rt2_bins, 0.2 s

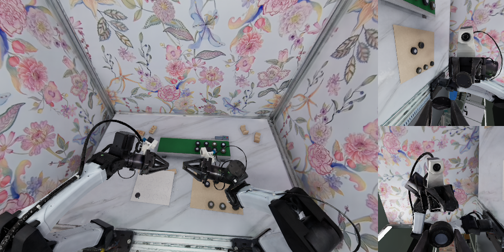R 243 -7 229, 17 98 9, -9 11 -99, 29. L 243 84 222, 10 -90 -43, 2 -43 90, 24. Camera -44 -36 809, 65 4 -76, 6 -100 -1

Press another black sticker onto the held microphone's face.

0 128 128 128 128 128 127 195 129 124 129 114 131 125 201
